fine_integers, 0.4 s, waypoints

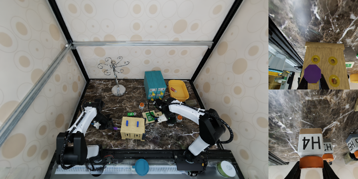R 223 -222 95, 4 -44 -90, 100 0 4, 36. L 161 217 119, -13 -51 -85, 99 -9 -10, 17. Camera -137 68 883, 65 0 -76, 0 -100 1
22297,-22186,9477,19617,19385,-4173,3568,16129,21669,11918,20181,18958,-6688,1746

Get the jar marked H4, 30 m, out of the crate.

21545,-22952,8063,19163,19396,-5262,2998,16129,21677,11913,20196,18973,-6676,0
